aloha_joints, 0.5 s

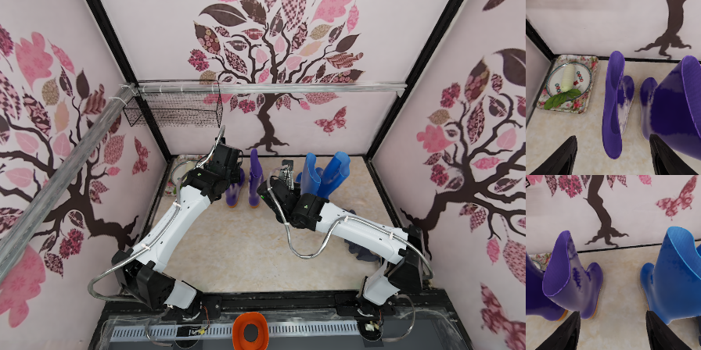R joints 59 94 88 -37 52 41, 329 -16 295, 91 -3 -41, -6 -100 -7, 61. L joints -29 85 90 -49 -27 -20, 385 191 309, 78 11 -61, 10 -99 -6, 70. Camera -123 60 882, 64 -1 -77, -2 -100 0
[-0.497, 1.490, 1.572, -0.855, -0.477, -0.340, 0.74, 1.022, 1.640, 1.541, -0.640, 0.915, 0.709, 0.65]

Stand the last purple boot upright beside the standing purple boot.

[-0.407, 1.593, 1.517, -0.669, -0.394, -0.246, 0.72, 1.022, 1.640, 1.541, -0.640, 0.915, 0.709, 0.65]
